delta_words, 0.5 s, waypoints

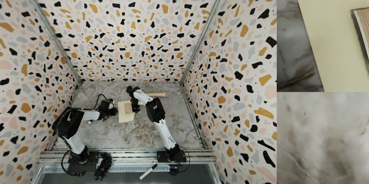R -18 870 525, 1 100 0, 16 0 -99, 93. L -187 869 486, 45 74 50, 88 -45 -12, 0. Camera 883, 1 77 64, 100 -1 0

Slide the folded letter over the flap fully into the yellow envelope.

R left 8 up 2 near 6 tipnear 1 open 1 L right 5 up 1 tipnear 1
